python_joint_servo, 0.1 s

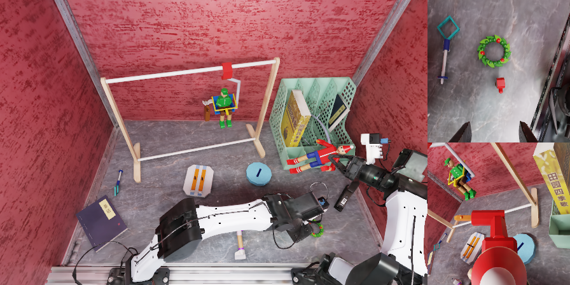R joints -35 65 62 -44 -66 -9, 297 -327 308, 75 58 -31, 35 -76 -55, 26. L joints -75 122 106 -39 0 -10, 138 -228 145, 14 -56 -82, -92 -38 10, 42. Camera -119 73 890, 63 -1 -77, 0 -100 2
right.servo_j([-0.605, 1.137, 1.074, -0.774, -1.151, -0.164])
right.gripper.move(0.026)
left.servo_j([-1.314, 2.125, 1.847, -0.682, -0.007, -0.168])
left.gripper.move(0.042)

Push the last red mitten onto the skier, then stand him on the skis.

right.servo_j([-0.700, 1.052, 1.071, -0.928, -1.121, -0.417])
right.gripper.move(0.000)
left.servo_j([-1.384, 2.337, 2.033, -0.758, -0.145, -0.270])
left.gripper.move(0.043)
